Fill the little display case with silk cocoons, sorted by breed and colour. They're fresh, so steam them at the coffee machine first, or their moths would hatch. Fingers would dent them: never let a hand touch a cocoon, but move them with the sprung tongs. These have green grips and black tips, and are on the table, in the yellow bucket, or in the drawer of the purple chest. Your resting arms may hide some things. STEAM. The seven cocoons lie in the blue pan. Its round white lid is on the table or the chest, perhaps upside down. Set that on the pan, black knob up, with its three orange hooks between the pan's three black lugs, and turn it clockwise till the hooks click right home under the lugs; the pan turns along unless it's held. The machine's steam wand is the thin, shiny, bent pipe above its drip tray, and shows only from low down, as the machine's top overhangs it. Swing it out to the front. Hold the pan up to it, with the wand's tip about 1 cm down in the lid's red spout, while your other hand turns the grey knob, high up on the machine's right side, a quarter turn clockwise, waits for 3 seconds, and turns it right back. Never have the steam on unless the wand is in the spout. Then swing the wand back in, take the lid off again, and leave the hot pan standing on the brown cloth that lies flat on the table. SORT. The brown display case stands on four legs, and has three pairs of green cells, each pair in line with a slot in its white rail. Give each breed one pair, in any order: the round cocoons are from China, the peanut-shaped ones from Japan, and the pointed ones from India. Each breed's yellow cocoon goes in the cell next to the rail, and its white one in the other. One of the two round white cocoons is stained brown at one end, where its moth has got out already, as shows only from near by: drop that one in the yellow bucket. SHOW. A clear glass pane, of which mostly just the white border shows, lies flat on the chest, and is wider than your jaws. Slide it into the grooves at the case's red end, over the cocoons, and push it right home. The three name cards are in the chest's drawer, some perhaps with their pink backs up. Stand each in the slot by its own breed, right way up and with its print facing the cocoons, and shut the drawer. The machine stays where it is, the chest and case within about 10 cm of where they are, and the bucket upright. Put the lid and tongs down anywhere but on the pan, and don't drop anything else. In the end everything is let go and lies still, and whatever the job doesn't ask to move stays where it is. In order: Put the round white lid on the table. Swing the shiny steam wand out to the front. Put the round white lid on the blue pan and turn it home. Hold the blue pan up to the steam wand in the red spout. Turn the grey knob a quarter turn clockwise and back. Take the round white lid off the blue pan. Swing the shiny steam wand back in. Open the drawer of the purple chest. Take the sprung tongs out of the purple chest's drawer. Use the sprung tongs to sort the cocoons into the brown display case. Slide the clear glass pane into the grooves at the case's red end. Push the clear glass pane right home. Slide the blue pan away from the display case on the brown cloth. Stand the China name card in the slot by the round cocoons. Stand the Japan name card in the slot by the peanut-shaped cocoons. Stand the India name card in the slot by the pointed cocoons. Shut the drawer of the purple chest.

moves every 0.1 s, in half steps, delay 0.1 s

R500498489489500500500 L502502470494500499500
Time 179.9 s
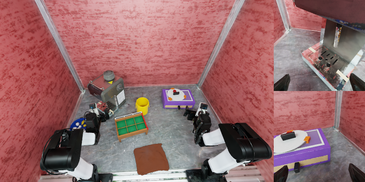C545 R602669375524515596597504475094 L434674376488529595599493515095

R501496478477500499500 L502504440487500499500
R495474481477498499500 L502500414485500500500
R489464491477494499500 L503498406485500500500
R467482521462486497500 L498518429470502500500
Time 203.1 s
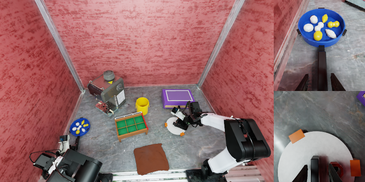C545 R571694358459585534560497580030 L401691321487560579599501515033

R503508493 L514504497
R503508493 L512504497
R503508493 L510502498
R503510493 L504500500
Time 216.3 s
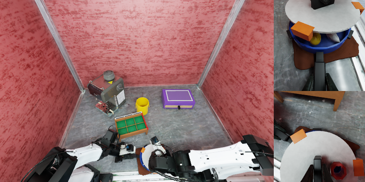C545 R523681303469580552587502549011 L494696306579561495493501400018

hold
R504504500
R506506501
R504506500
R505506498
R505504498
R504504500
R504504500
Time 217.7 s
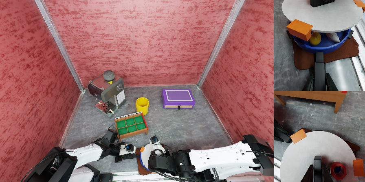C545 R523680303468580552587503549011 L494696306579561495493501400018

R502534501498500504490
R496528505
R489520506500498500490
R481512509
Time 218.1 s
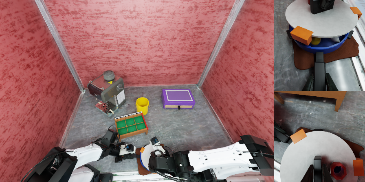C545 R523684304469579552588503548011 L494696306579561495493501400018

R479508508
R476502509
R472498510
R475502507494498499490
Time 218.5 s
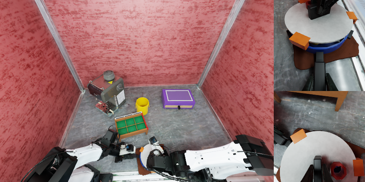C545 R522686305470580552587501549011 L494696306579561495493501400018

R481508505492500494490
R485508504493500495490
R487506505493500495490
R486508507493500495490
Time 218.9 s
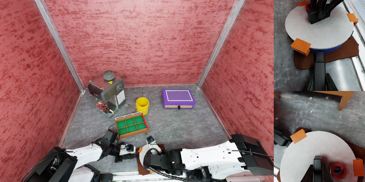C545 R520687305473583549587499549011 L494696306579561495493501400018

R485510509493502495490
R483510510
R485508509
R485508509
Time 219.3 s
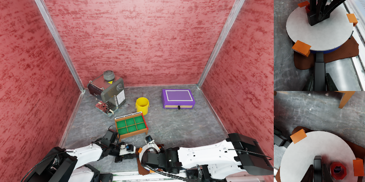C545 R520687305477585547587497549011 L494696306579561495493501400018

R485508509
R485508509
R485508509
R485508509
R485508509
R485508509
R485508509
R485508509
R485508509
R485508509
R485508509
R497508512499526502490
R508510517499548502490
R511510516499562502490
R515510515502570505490
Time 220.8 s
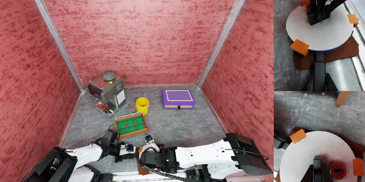C545 R520687306484586548592496539012 L494696306579561495493501400018

R515510515504572506490
R518510514505572504490
R517510512505570504490
R517508512505568504490
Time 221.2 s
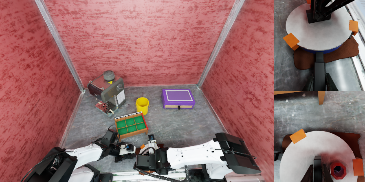C545 R521687306499586551599496509012 L494696306579561495493501400018

R509508510505556504490
R499508513505548504490
R499508513505534504490
R499508513505524504490
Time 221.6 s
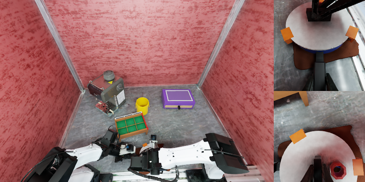C545 R521687306510586551599494491012 L494696306579561495493501400018

R496508514506514507490
R494508513505508509490
R494508513505508509490
R496510514505508509490
R496510514505510509490
R496510514506508507490
R494508513506508507490
R496508514505510509490
R496508514505508509490
R494508513506508507490
R494508513504508506490
